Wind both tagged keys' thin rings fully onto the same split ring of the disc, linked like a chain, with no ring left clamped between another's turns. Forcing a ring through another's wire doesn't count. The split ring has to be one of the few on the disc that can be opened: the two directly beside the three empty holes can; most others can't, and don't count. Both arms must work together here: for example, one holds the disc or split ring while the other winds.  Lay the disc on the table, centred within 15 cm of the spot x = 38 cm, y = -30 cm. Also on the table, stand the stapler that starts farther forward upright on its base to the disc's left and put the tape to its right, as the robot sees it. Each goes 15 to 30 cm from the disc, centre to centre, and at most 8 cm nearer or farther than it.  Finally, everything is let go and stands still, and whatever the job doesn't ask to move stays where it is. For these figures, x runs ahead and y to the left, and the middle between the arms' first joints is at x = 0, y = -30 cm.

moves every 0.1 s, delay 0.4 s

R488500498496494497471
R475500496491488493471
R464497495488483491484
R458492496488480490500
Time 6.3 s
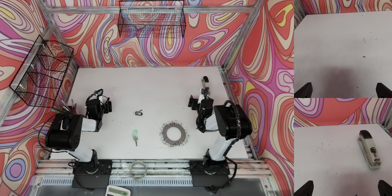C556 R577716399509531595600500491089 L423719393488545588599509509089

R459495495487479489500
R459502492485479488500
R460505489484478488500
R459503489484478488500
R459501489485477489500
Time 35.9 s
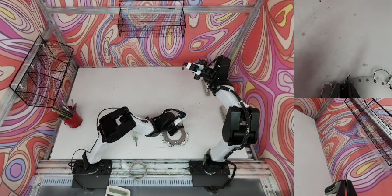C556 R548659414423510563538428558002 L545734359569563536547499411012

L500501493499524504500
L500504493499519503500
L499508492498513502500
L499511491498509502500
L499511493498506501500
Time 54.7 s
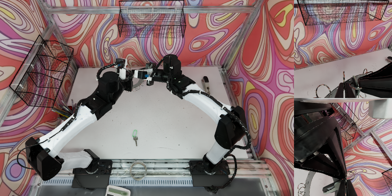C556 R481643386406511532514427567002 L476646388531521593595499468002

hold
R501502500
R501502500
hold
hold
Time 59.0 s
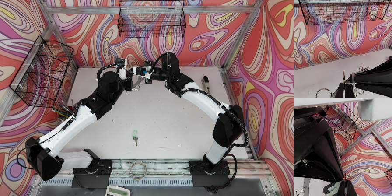C556 R479642388406511532516433572002 L475647388530521593595500469002

R501499502
R501499502
R501499502
R501499502
R501500502
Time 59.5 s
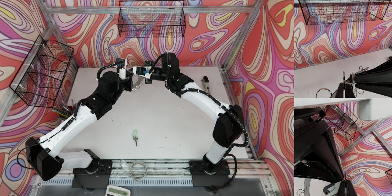C556 R479642388406511532517433573002 L475647388530521593595500469002

hold
hold
hold
hold
hold
R500500501498500500499
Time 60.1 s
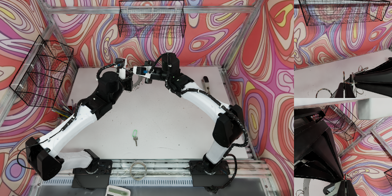C556 R479642388406510532517433572002 L476646388531520593595499469002

R501500502495500501499
R501500502493500502499
R501499502492500502499
R501498502492500502499
R501497503492501502499
R501496502494501502499
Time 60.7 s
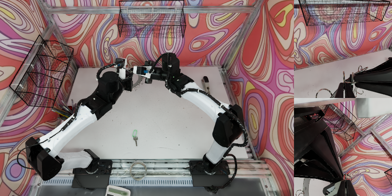C556 R480642388406510531517434573002 L476646388531521593595499469002

R501495502496501501499
R501495502
R501496502
R501495502
R501495502
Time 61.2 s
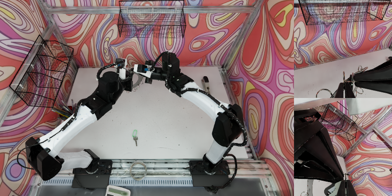C556 R480643388405510530519441578002 L475647388531521593595499469002

R501496502
R501496502
R501496502
R501496501
R501497501
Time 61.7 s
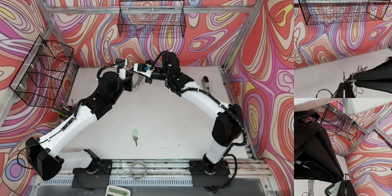C556 R480643388405511530518443580002 L476647388531521593595499469002

R500497501
R500497501
R501497501
R500498501
hold
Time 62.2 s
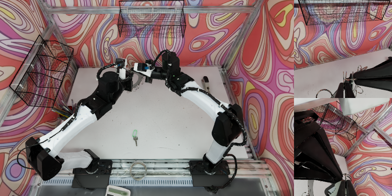C556 R480642389405511530519443580002 L476646388531521593595499469002

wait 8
R500500498
R500500497
R499500497
R499500497
R500501497
R500500498
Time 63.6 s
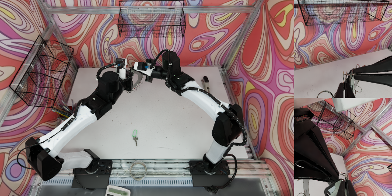C556 R480642390406511532521442579002 L476646388531521593595499468001

R500500497
R499500497
R500501499493499503499
R500501502485500506499
R500501503478501508499
R499502502474501510499 L500502501
R499503502473502510499 L500502501
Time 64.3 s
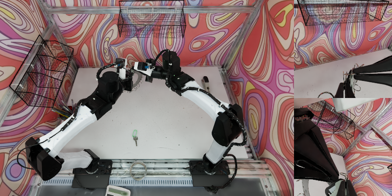C556 R480642390406511532521443579002 L476646388531521593595499468001

R499503502472502510499 L499502501
R499504502471502511499 L499503501
R499505502471502511499 L499503501
R499506503471502511499 L499503501
R499506503471502510499 L499503501
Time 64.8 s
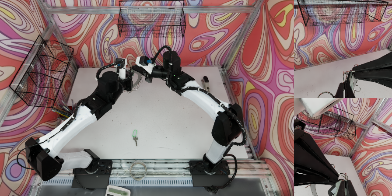C556 R481641390405510531526464590002 L476646388532520593595499468001

R499507503470502510499 L499503501
R499509503470502510499 L499503501
R500509503470502510499 L499503501
R500510503470502510499 L499503501
R499510503469502510499 L499503501
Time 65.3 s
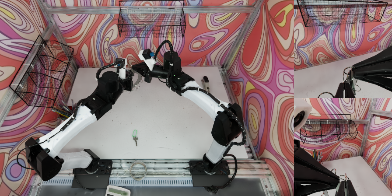C556 R481641390405507531531498595002 L476646388532520593595499468001

R499511503469502510499 L499503501
R499511503469502509499 L499503501
R500512503469502509499 L499502501
R500513503469501509499 L499502501
R500513503470501509499 L499502501
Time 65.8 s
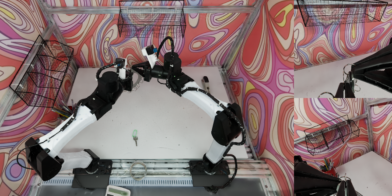C556 R481641390405505531531532590002 L476646387532520593595499468001

R499513502470501509499
R499512501470501509499
R499512501469501509499
R499512501469500509499
R499513500469500509499
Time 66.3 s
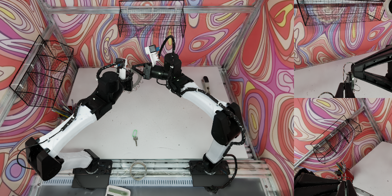C556 R481642391405503531526562574002 L476646388532521592595499468001

R499513500470500509499
R499512500477500506499
R499512500484500503499
R499511500490500501499
R499511499494500500499
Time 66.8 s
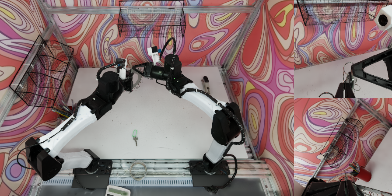C556 R481643391405502531518585549002 L476646388532521592595499468001

R499511499495500500499
R499511500496500499499
R499510499497500499499
R499509499497500498499 L499498500
R499509499 L499498500
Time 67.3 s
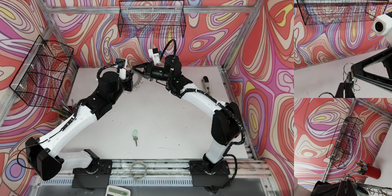C556 R481643391405501531513592537002 L476646388532521592595499468001

R499507499 L499497500
R499507499 L499497500
R499506499 L499496500
R499506499 L499496500
R499505499 L499495500
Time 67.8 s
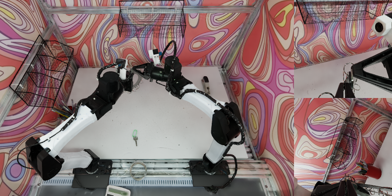C556 R481644391405500532512593535002 L476647388532522592595500468001

R499505499 L499495500
R499504499 L499495500
R499503499 L499495500
R499503499 L499494500
R499502499 L500494501
R499502499 L500493500
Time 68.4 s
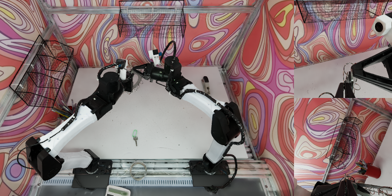C556 R481645391405501532513593535002 L476648388531523592595500468001

L500493500
L500493500
L500494500
R499497499 L500494500
R499497499 L500494500
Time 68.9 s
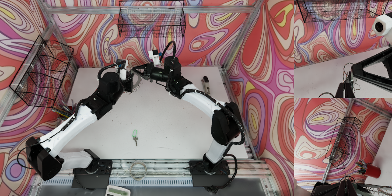C556 R481646391405502532514593533002 L476648388531523592595500468001

R499497499502499501514 L500494500
R499497499502499501511 L500495500
R500497499502499501508 L500495500
R502497502 L499498500
R502497502
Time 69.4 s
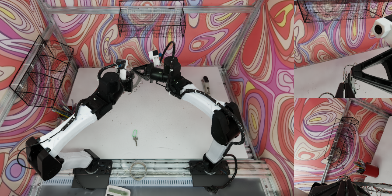C556 R481646391406504533515593532003 L476648388531523592595500468001

R502497502
R502497502
R502498502
R507499500
R512500498 L499502500
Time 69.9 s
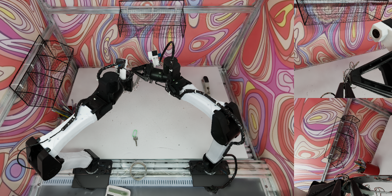C556 R480646390405504532515593533012 L476647388532521593595499468001

R520500494 L499502500
R528496491 L498502500
R538492487 L498501500
R544488483502501502500 L498501500
R546485480503500502500 L498502500
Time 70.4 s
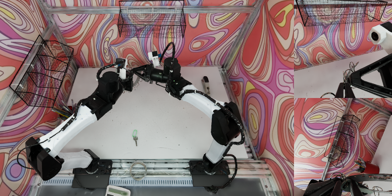C556 R481648390405503531514593533012 L476646388532520592594499467001

R541492475503499499540 L498502501
R534502470503499496540 L498502501
R527510469501498494529 L498502500
R512522470499498489508 L498502500
R500529472498498485500 L499502500
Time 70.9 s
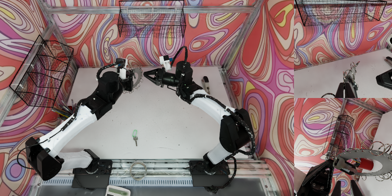C556 R496651387406505533516594531021 L477646388533521592594499467001

R494533474497499483500 L499502500
R490538472498499480500
R491540472498499478500
R496534478499500481500
R497534479500499479500
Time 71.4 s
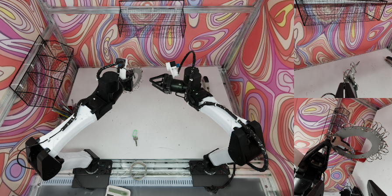C556 R502656377405513530523591534059 L476646388532521592594499467001

R497534478502498477500
R498525482502499482500
R497524482503497481500
R496525484504497479500
R493529481504494476500
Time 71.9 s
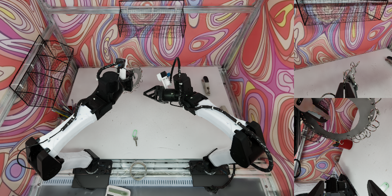C556 R496670368409535524542584534059 L476646388532521592595499467001

R493533479504492474500
R496535481505492474500
R498534480506491474500
R499532481506490474500
R499530482506489474500
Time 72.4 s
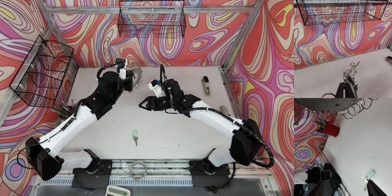C556 R491681359418554518556571542059 L476646388532521592595499467001

R499528483507489475500
R501528482507488475500
R502528481507488475500
R503527482507487476500
R503526483507486476500
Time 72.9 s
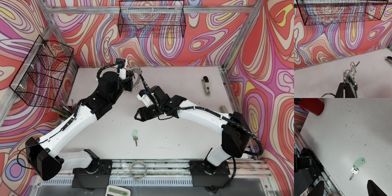C556 R486694351434575511566550556059 L476646388532521592595499467001

R504526484507486476500
R503528486506487477500
R504530488505489479500
R506528490505491482500
R507523494504494486500
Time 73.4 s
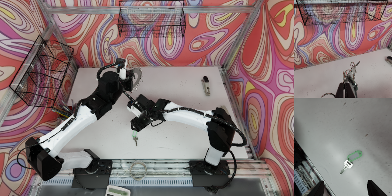C556 R482705344454588507563527572059 L476646388532521592595499467001

R507516497503497490500
R505512500502499493500
R504510501501500494500
R503509500501500495500
R503508499501500495500
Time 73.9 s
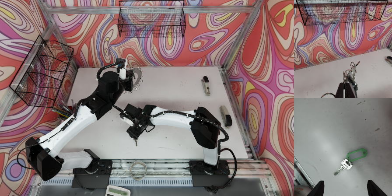C556 R479717340470595506555513582059 L476646388532521592595499467001

R503507498501500496500
R503507498501500496500
R504507498501500496500
R506506498500500495500
R508505498500501495500
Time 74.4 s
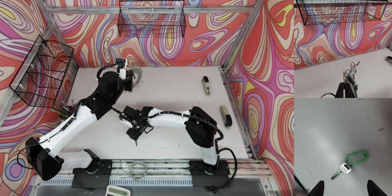C556 R479721340472596506554510583059 L476646388532521592595499467002

R509504497500501495500
R509503497500501495500
R509503497500501495500
R510503497499501494500
R509503497499501495500
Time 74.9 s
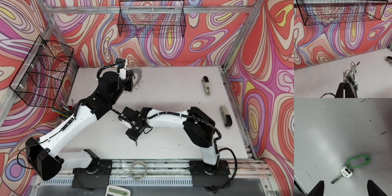C556 R477722340471596507554510584059 L476646388532521592595499467002

R508503497499501495500
R505501498499501497500
R502500499
hold
R498498501
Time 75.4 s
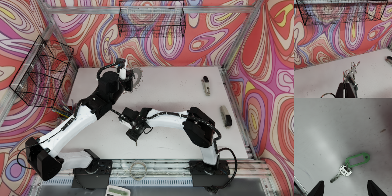C556 R479723340474596507554509584059 L476646388532521592595499467002

R498497502
R498498501
R498499501
hold
hold
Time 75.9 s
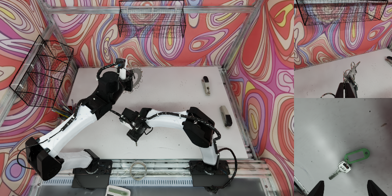C556 R480724339477597506555508583059 L476646387532521592595499467002

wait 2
R499506501500499499460
R498512502499498498460
R497517502499497498475
R497517502499497498500
R497511502500497500500
R496508502
R495507502501498502500
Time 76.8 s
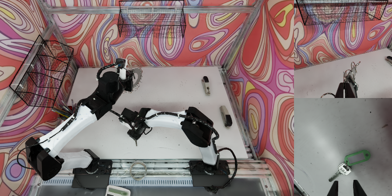C556 R479725339478597506555508583019 L476646387532521592595499467002

R496508501
R497510501
R498511501
R499511500
R500509500
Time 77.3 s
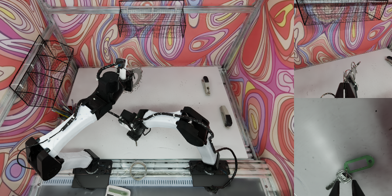C556 R478730340479598505554507584016 L476646387532521592595499467002

R501506500
R502505499
R503505499
R503505499
R504505499
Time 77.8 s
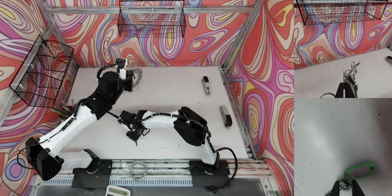C556 R477732340478597506554507584016 L476646387532521592595499467002

R504505498
R503504498
R501502499
hold
hold
hold
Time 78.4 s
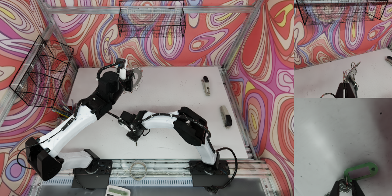C556 R478733340479598505553507585016 L476646387532521592595499467002

hold
R500500499499500500484
R500500499499500500484
R501500500499500499495
R501500500
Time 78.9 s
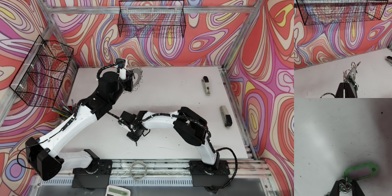C556 R478733340478598505552507585016 L476646387532521592595499467002

hold
hold
hold
hold
hold
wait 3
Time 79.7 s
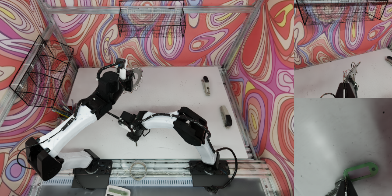C556 R477733340478598505552507585002 L476646387532521592595499467002

R502487499502500503498
R504474498503500505498
R506461497505500508498
R507449497506500510498
R502455500506501510498
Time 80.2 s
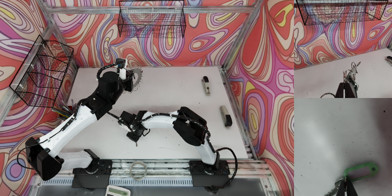C556 R478733340479598504552508585002 L476646387532521592595499467002

R500469502505501508498
R501485502503501504498
R501492501503501502498
R500490501503501503498
R499490501503501503498
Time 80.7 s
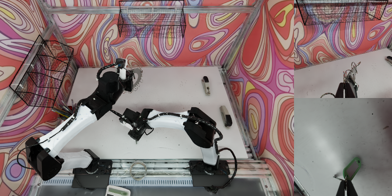C556 R479723339473596507552508585002 L476646387532521592595499467002

R499490502503501503498
R497489502503501504498
R497492502502500503498
R497496501
R497500500
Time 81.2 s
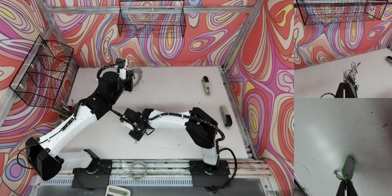C556 R481723339473596507552508585002 L476646387532521592595499467002

R498501500
hold
hold
hold
hold
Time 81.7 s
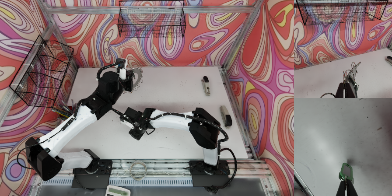C556 R480720339471595509552508585002 L476646387532521592595499467002

hold
R504486501501499504498
R508472502503498509498
R516458507504496515498
R521448512506493521498
R522449518507491523498
R520454518508488523498
R516459515510486522498
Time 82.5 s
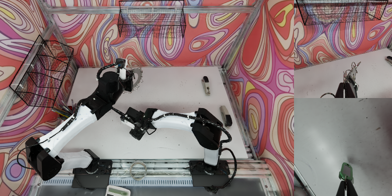C556 R482717339467594510551508586002 L476646387532521592595499467002

R515460513512485522498
R514460512515485522498
R514458512517485521498
R512457512519485520498
R512457512520485519498
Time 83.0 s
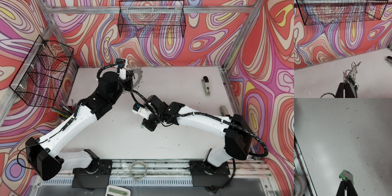C556 R493699346444581516542512590002 L476646387532521592595499467002

R512459511522485518498
R513460510523486517498
R513461509524487515498
R513460509525487515498
R513460509527487513498
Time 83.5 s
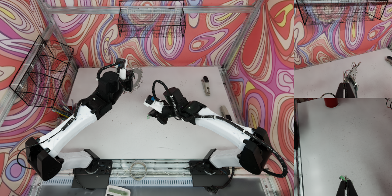C556 R501685352425562523530501595002 L476646387532521592595499467002

R513461509527488512498
R513461508528489511498
R513462507528489510498
R514463507529490508498
R514464507529490507498
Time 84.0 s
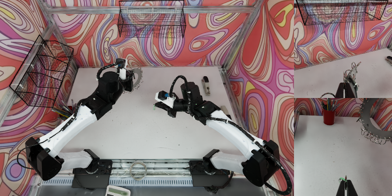C556 R509672358415543530522479595002 L476646387532521592595499467002

R511463509530491506498
R507461510530491505498
R491461514527492505498
R478462520523493504498
R478470519518495503498
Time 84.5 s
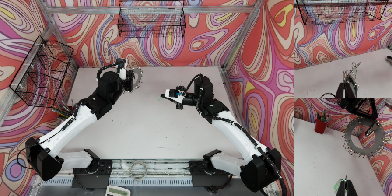C556 R516660363409525534519452586002 L476646387532521592595499467002

R473475519513497503498
R470477521510499503498
R476480518508500502498
R475482520506502502498
R473483521505502502498
